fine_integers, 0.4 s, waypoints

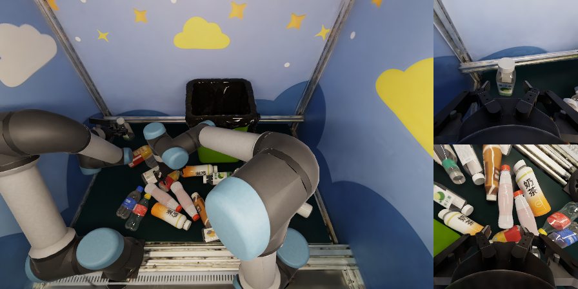R 301 130 113, -11 -8 -99, -58 81 0, 71. L 609 479 116, 80 -15 -58, -18 -98 0, 80. Camera -130 -64 880, 64 -1 -77, 0 -100 1
30140,13003,11299,9156,-28658,700,7084,60896,47925,11596,27043,-2440,13982,7955

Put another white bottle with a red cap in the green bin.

29271,12423,3263,9147,-28633,718,7068,60886,47918,11584,27055,-2445,13976,7967
